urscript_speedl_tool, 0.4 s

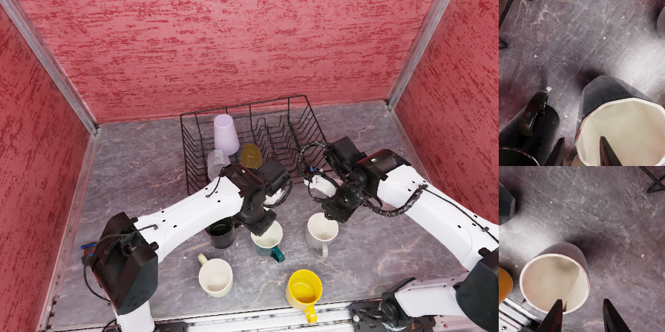R 203 708 342, -12 99 12, 67 0 74, 37. L 2 731 318, 9 99 11, 75 1 -66, 32. Camera 854, -2 83 56, 100 2 0

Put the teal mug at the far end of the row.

speedl(in_tool([0.000, 0.000, -0.001, 0.00, 0.00, 0.00]), a=5) # right
rq_move(158) # right
speedl(in_tool([-0.022, 0.004, 0.062, -0.01, -0.04, 0.02]), a=5) # left
rq_move(223) # left
